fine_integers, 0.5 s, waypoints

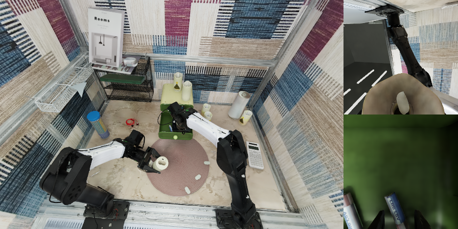R 424 -25 106, 44 0 -90, 1 -100 1, 37. L 161 65 165, -33 -94 -7, 93 -34 13, 52. Camera -99 6 817, 66 3 -75, 7 -100 1
42440,-2531,10569,30557,150,7030,3712,16060,6475,16464,15523,9497,-13227,5163

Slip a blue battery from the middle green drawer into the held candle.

42267,-2600,9496,30584,37,6791,3650,16051,6478,16450,15522,9498,-13228,1090
